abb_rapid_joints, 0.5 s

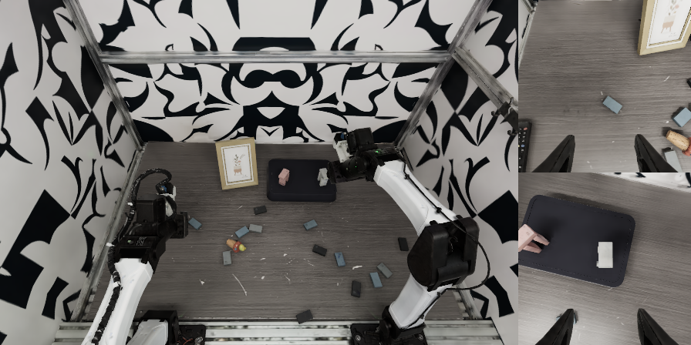R joints 13 102 93 -49 0 0, 446 -205 186, 51 11 -85, 22 -98 0, 56. L joints 1 54 44 -33 -1 1, 290 301 173, 71 -1 -71, -2 -100 0, 55. Camera -112 65 900, 62 -1 -79, -1 -100 1
T_ROB_R: MoveAbsJ [12.9,102.3,92.5,-48.6,-0.3,-0.3], vmax, fine, tool0;
T_ROB_R: g_MoveTo 55.7;
T_ROB_L: MoveAbsJ [0.8,54.0,43.6,-32.5,-0.8,0.8], vmax, fine, tool0;
T_ROB_L: g_MoveTo 55.0;

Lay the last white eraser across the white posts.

Stop;
